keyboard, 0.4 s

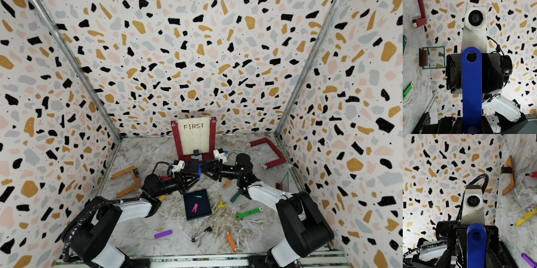R -9 636 377, -99 5 16, 6 100 3, 34. L -36 646 338, 96 -8 26, -8 -100 -1, 16. Camera 865, -2 73 68, 100 2 0

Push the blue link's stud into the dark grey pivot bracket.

R> f1 L> x16
